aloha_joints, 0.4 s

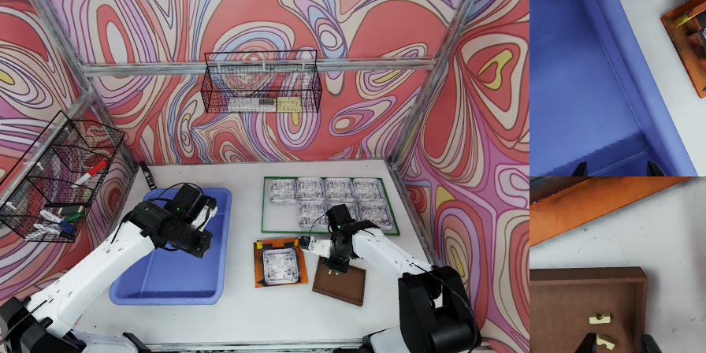R joints 13 85 50 -45 -4 -58, 263 -234 55, 15 9 -98, 93 -34 11, 27. L joints -33 81 77 -67 -2 -7, 258 142 197, 29 -14 -95, -43 -90 0, 38. Camera -100 -44 873, 66 1 -75, -1 -100 -3
[-0.583, 1.411, 1.349, -1.175, -0.039, -0.118, 0.41, 0.224, 1.485, 0.867, -0.787, -0.064, -1.006, 0.29]

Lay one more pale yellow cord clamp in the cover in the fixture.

[-0.325, 1.415, 1.507, -1.333, -0.105, -0.282, 0.41, 0.238, 1.480, 0.859, -0.779, -0.055, -1.000, 0.30]
